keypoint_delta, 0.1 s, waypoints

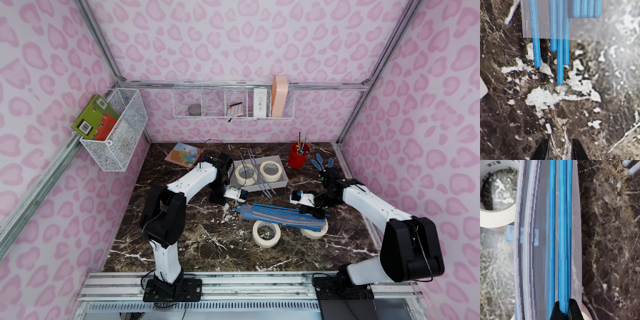R 259 775 370, -49 87 7, 16 1 99, 4. L -69 778 413, 13 99 -5, -17 -3 -98, 18. Camera 871, 0 77 64, 100 0 0

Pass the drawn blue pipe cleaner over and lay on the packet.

R501504495499500507498499498 L493495501503501500505499508
